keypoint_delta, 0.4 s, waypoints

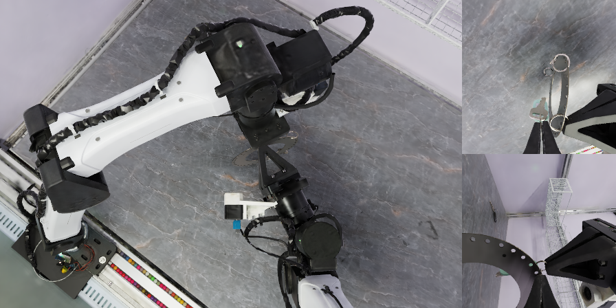R 61 600 174, -43 -10 90, 7 -99 -8, 2. L 51 575 213, 14 99 7, 43 0 -90, 1. Camera 769, 0 96 27, 100 0 0

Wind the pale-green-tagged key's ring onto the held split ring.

R500499500499496499501505501 L509501500478503493481503484
